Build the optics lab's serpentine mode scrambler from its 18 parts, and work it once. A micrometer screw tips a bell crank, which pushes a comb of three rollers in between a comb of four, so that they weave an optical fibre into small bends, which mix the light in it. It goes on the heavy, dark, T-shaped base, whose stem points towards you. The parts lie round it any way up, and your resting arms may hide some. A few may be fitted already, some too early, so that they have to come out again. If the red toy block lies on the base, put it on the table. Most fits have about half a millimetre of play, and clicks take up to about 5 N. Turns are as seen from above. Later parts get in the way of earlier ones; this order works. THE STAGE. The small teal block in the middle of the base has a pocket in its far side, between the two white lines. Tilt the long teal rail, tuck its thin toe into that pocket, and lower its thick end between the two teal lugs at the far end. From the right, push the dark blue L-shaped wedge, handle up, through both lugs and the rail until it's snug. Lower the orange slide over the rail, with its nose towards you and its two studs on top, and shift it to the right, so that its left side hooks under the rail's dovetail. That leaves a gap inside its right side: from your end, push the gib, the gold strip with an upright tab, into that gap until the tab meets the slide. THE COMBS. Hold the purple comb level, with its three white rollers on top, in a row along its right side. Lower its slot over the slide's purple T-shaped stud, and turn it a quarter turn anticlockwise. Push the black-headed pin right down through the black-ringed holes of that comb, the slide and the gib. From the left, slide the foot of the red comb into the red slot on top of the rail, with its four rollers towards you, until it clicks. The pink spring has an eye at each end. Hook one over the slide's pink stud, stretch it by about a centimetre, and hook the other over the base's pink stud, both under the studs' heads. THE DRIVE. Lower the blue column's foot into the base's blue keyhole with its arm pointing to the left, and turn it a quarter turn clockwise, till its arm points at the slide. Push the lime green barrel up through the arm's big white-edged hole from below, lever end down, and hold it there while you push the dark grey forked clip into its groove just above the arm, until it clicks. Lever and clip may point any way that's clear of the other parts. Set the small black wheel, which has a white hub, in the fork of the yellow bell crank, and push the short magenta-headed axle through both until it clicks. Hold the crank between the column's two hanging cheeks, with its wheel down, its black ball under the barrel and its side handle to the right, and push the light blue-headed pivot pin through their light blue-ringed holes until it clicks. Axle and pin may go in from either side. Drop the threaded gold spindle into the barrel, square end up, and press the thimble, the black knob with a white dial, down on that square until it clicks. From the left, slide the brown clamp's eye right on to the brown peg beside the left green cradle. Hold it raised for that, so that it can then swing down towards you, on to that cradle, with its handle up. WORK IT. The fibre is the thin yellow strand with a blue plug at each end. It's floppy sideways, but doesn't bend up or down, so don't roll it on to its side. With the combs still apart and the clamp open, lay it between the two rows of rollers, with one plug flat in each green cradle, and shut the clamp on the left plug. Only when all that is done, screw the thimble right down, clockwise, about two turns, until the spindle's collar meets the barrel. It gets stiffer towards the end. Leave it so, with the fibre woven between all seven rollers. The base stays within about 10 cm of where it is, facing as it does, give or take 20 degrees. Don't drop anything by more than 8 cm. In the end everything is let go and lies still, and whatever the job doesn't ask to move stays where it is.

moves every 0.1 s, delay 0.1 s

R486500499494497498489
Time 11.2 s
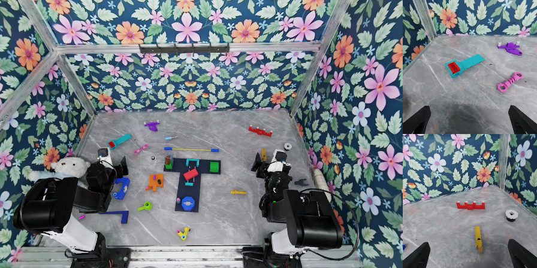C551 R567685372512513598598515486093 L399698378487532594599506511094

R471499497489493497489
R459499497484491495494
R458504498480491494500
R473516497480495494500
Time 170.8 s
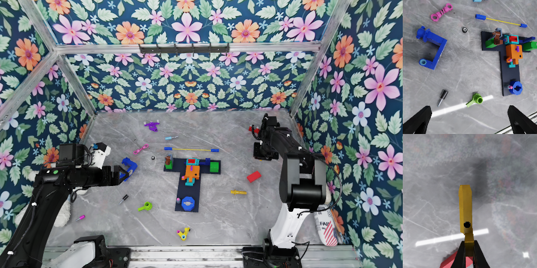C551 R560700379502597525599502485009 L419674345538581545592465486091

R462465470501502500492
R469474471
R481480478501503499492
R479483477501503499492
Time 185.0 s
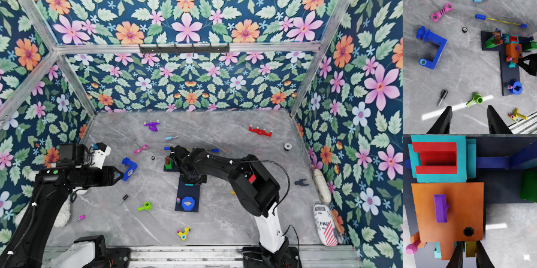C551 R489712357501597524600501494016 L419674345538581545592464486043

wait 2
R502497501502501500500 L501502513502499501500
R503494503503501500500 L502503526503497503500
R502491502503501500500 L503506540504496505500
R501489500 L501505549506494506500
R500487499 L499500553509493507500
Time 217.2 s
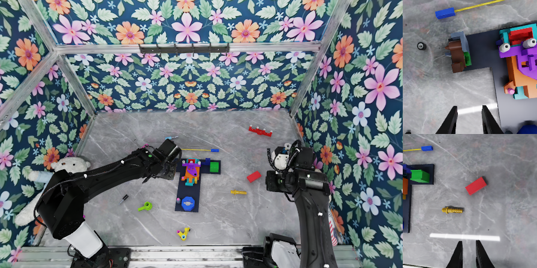C551 R557675338481587546598521500016 L458696360501593537596511472030

L463502475482510505500
L462503472480512505500
L467501475482510504500
L464502474481510504500
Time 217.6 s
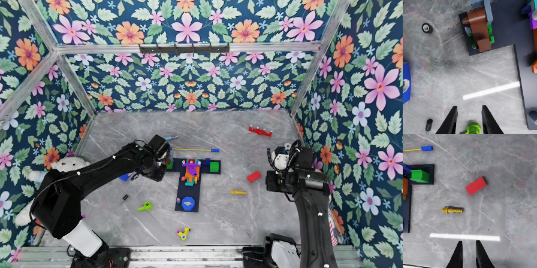C551 R557675338481587546598521500016 L446698357497597522593511464030

L464501472480512504500
L469500476483510503500
L466501475482510504500
L465502474480511504500
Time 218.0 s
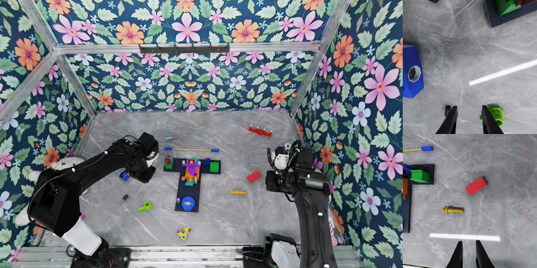C551 R557675338481587546598521500016 L436699354493599509589511455030

L470502477482510503500
L471503477481509503500
L476504477482509503500
L477503478483508503500
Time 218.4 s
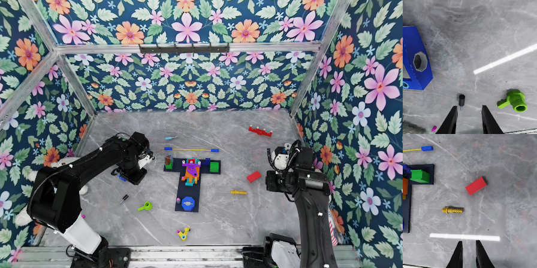C551 R557675338481587546598521500016 L426701351488599496584508447030

L479502480485507502500
L485499483488505501500
L489501484490504501500
L492503485492503501500
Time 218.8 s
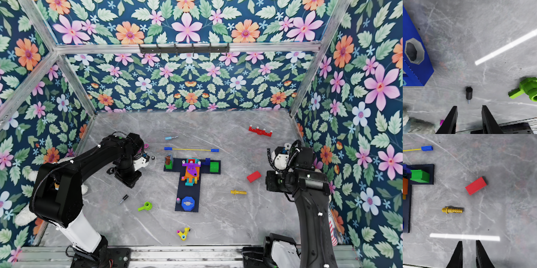C551 R557675338481587546598521500016 L421703348486598488581504442030

L492505485492502501500
L491507485492500501500
L490508484492500501500
L491509484492500501500
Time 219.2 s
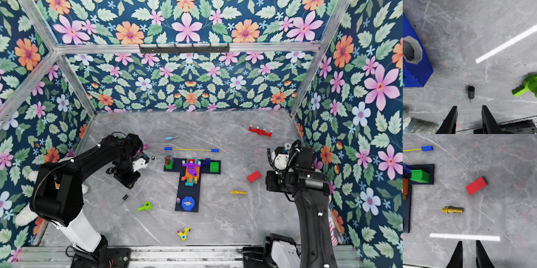C551 R557675338481587546598521500016 L420704348486598486580503440030

L492508485493500501500
L494505487494500501500
L496503488494500501500
L497502488495499501500
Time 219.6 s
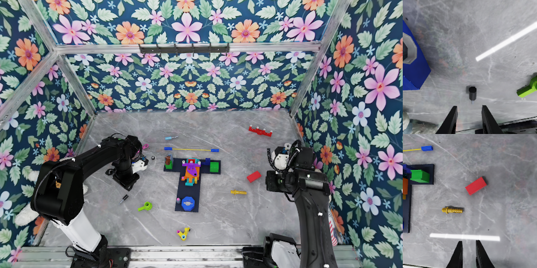C551 R557675338481587546598521500016 L418706347485598485579503439030

L497502488495499501500
L497501488495499500500
L497500489495499500500
L498500491496499500500
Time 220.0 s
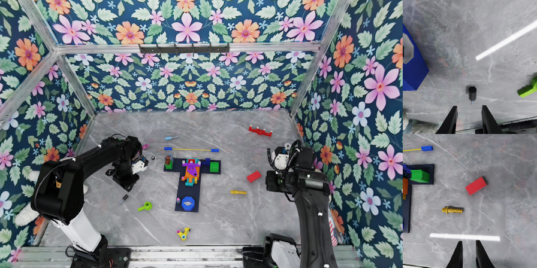C551 R557675338481587546598521500016 L418706346484597483579502439030

L499499493497499500500
L500500495
L500499497
hold
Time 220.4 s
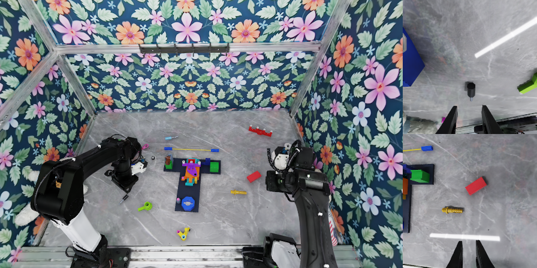C551 R557675338481587546598521500016 L417706344484597480579501439030

hold
hold
hold
L500508498500499500506
L499514496500498500506
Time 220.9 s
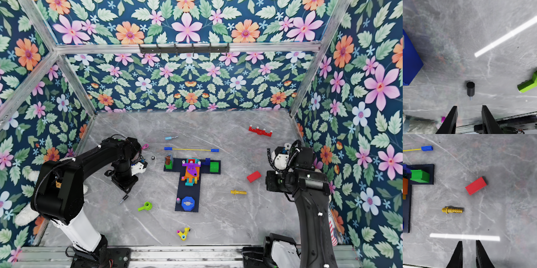C551 R557675338481587546598521500016 L417706344483596480579501439032

L499516497
L499515502
L500514505503498499500
L500513505503499499500
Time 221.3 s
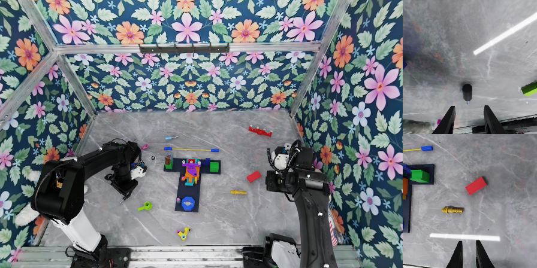C551 R557675338481587546598521500016 L416711341483596478580500440035

L501510505503499499500
L501509506503499499500
L501510506
L501511504
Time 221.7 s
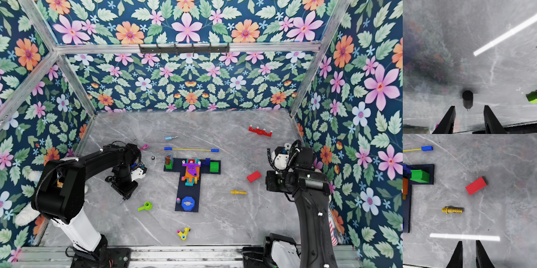C551 R557675338481587546598521500016 L416713341483596478580500440035

L501511503
L501508505
L501505506
L501503506
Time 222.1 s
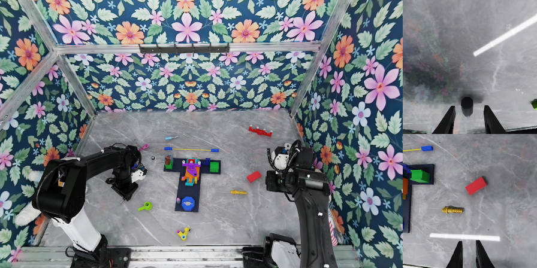C551 R557675338481587546598521500016 L416715340483596478580500440035

L501503505
L501503505
L502503504
L501502503
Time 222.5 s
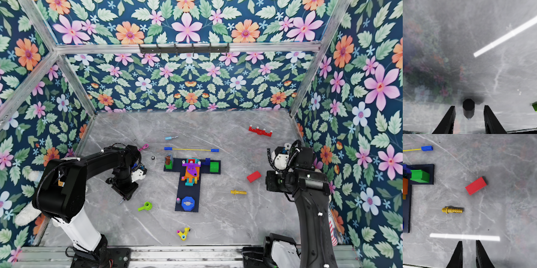C551 R557675338481587546598521500016 L416715341484596479580501441035

L501501502
hold
hold
hold
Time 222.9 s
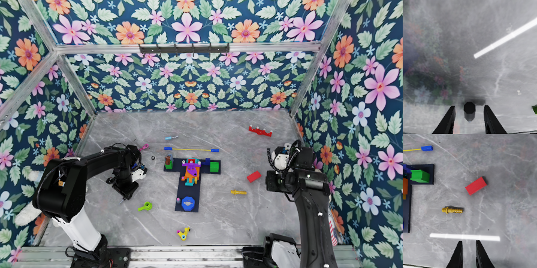C551 R557675338481587546598521500016 L416716342484597480580501441035

hold
L500500500500500500472
L500500500499500500472
L500500500500500500486
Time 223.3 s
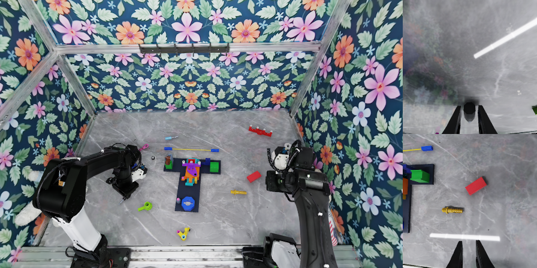C551 R557675338481587546598521500016 L416716342484597480580501441012

L500500500500500500495
L500500500500500500495
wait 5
L502489500
L503478500501501499490
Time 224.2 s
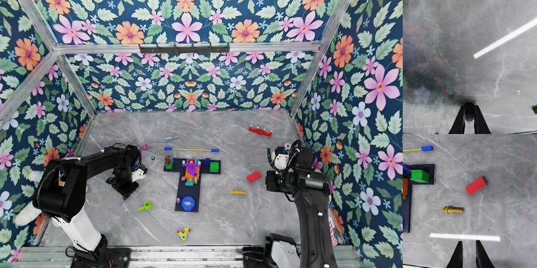C551 R557675338481587546598521500016 L416716342484597480580501441012

L516471505507501495490
L530467510515501491490
L527472510515500491490
L533477512517500489490
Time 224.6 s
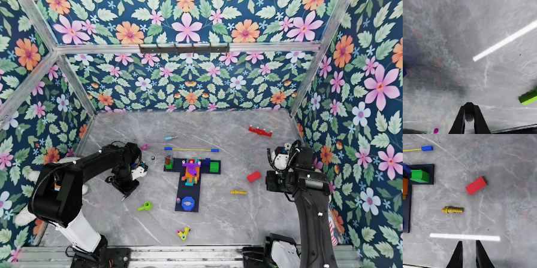C551 R557675338481587546598521500016 L421709343489599488580501440012

L535482514519499487490
L542483516522498485490
L547480518525499483490
L549478522526498482490
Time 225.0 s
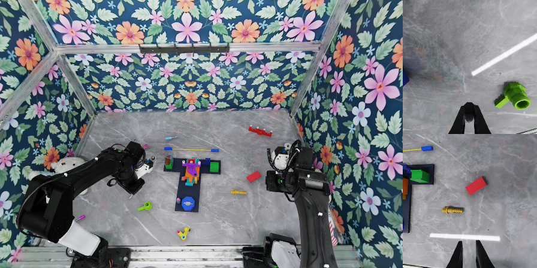C551 R557675338481587546598521500016 L431705344501600503580501440012

L549478524527498482490
L550478525528498481490
L550477526528498481490
L551475527529498480490
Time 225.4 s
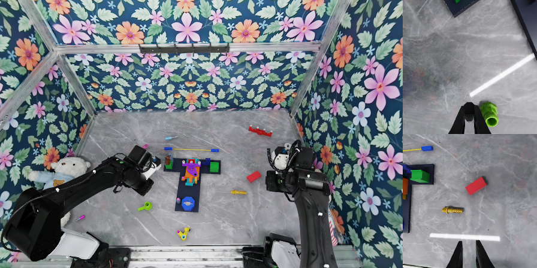C551 R557675338481587546598521500016 L444702346515596523580502440012

L552472530530497479490
L552470531531497479490
L551467532532497478490
L551465533532496478490
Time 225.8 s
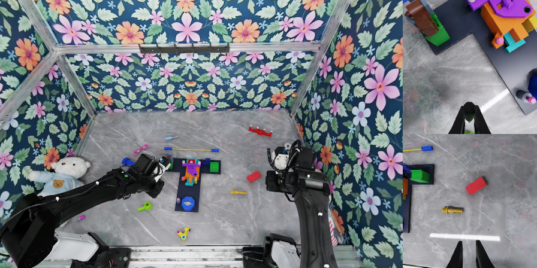C551 R557675338481587546598521500016 L458701349530586541579502439012

L552462534533496477490
L553460533533496476490
L552462532533496476490
L550462529532496476490
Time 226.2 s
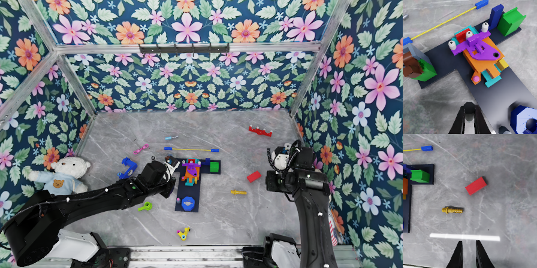C551 R557675338481587546598521500016 L471699353542569559579503439012

L547458527531495475490
L536457524527495478490
L531457521525496479490
L527459519523496481490
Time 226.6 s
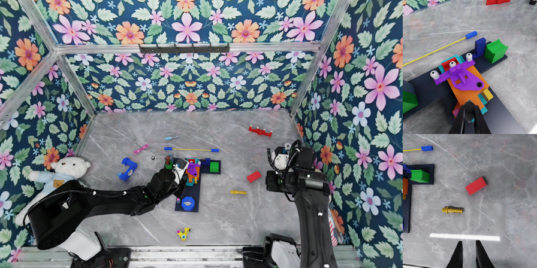C551 R557675338481587546598521500016 L482697357550550571580503441012

L526465516521497482490
L523468512519497484490
L517467510516498486490
L511469508514498489490
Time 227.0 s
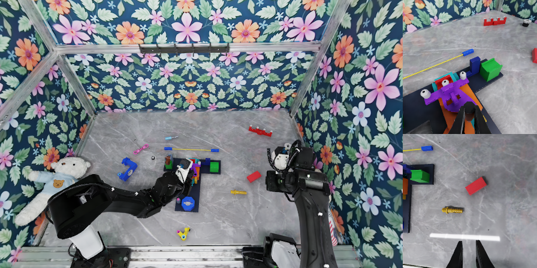C551 R557675338481587546598521500016 L488697360553538576581502442012

L508473507512498490490
L507481505510498492490
L506487503508499494490
L505488502508499494490
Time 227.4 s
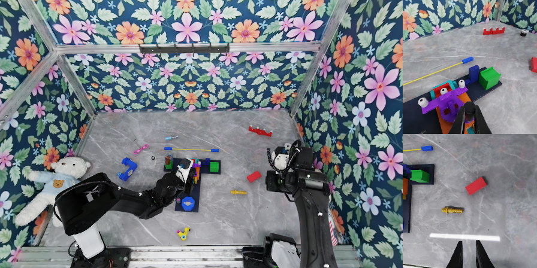C551 R557675338481587546598521500016 L489696361554533578582501443012

L504486502508499494490
L504485502507499495490
L503486501506499496490
L503486501506500497490
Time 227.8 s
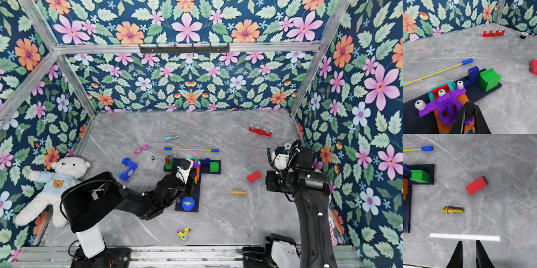C551 R557675338481587546598521500016 L490696361554530578582500443012

L503486501506500497490
L503486501506500497490
L503486501505499497490
L502488501504499497490
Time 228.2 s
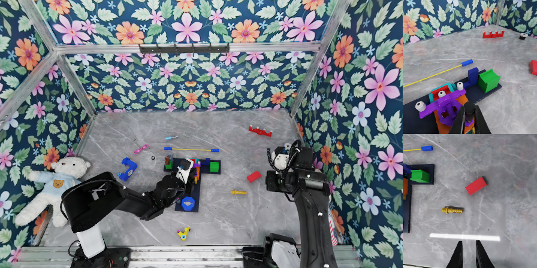C551 R557675338481587546598521500016 L490695361554528579582501443012

L501492501502499498490
L500494501
L500496501
L501497501
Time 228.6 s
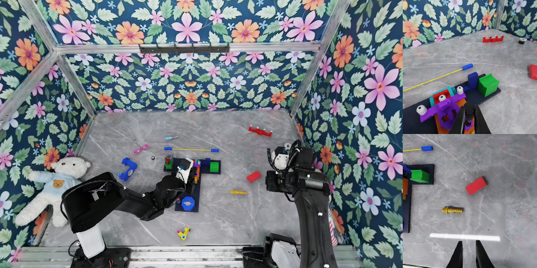C551 R557675338481587546598521500016 L490694361554526580583501444012

L501497500
L501497500
L501497500
L501497500
L501497500
L501498500
L501498500
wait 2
L499500502
L498502503
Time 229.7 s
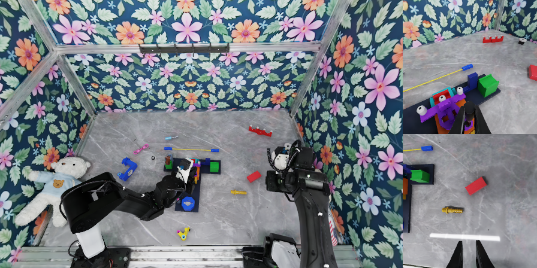C551 R557675338481587546598521500016 L491693361554526580583501444012

L498504503
L499505502
L499506501
L499507501
L499508501
L499509501
L499511501
L498512501
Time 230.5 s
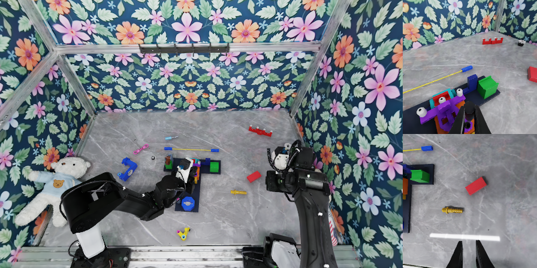C551 R557675338481587546598521500016 L491692361554524580583501444012

L498513501
L498512501
L498513501
L498513501
